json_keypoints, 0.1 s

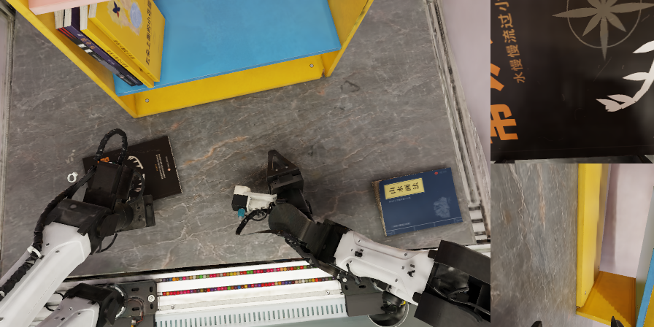R 267 -80 76, 91 19 -37, 37 6 93, 45. L 189 257 16, 10 6 -99, 6 -100 -6, 79. Camera 142 -7 756, 18 -1 -98, -9 -100 0
{"right": {"points": [158.6, -103.6, 120.9, 255.5, -82.5, 46.0, 279.4, -78.4, 106.0]}, "left": {"points": [177.2, 248.9, 135.2, 192.2, 207.3, 13.1, 186.0, 305.9, 18.9]}}

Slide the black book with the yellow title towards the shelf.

{"right": {"points": [158.8, -103.4, 121.1, 255.7, -82.1, 46.2, 279.6, -78.2, 106.3]}, "left": {"points": [218.9, 245.5, 140.6, 243.5, 198.1, 22.4, 240.5, 296.6, 23.3]}}
